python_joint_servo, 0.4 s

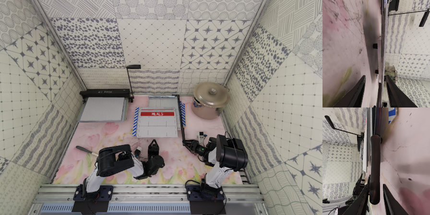R joints -16 99 12 49 -66 43, 274 -220 42, 55 79 -27, -1 -32 -95, 32. L joints -72 123 43 54 -67 -111, 269 -17 42, 98 -3 -19, 19 -4 98, 45. Camera -121 -52 888, 64 -1 -77, 0 -100 1
right.servo_j([-0.275, 1.731, 0.201, 0.847, -1.154, 0.748])
right.gripper.move(0.032)
left.servo_j([-1.254, 2.149, 0.759, 0.943, -1.178, -1.943])
left.gripper.move(0.045)

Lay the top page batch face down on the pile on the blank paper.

right.gripper.move(0.031)
left.servo_j([-1.233, 2.204, 0.885, 0.932, -1.202, -1.951])
left.gripper.move(0.046)
